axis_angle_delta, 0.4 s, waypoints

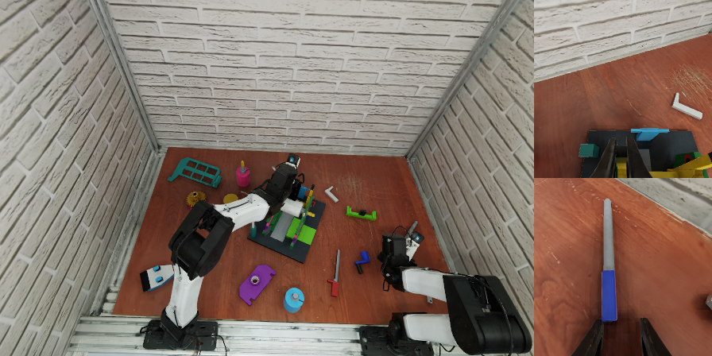R 257 -390 24, 52 -55 -65, -71 -70 3, 34. L 475 -8 147, 79 -34 -51, -40 -92 0, 10. Camera -111 93 905, 61 -2 -79, 2 -100 4

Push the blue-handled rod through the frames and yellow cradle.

right position: 1.5 0.3 -0.7; rotation: 0.48 -0.45 0.75 3.2; gripper: 3.4
left gripper: 0.0
